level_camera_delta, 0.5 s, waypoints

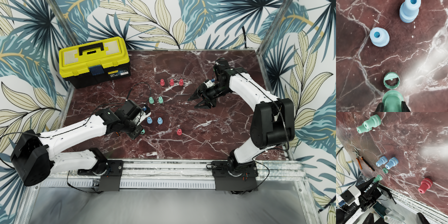R 102 728 423, -73 68 -6, 64 66 -39, 44. L -158 812 331, 24 94 25, 70 0 -71, 17. Camera 879, -2 89 46, 100 2 0

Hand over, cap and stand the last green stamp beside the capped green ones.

R500500500500500500501 L510502513509500492483
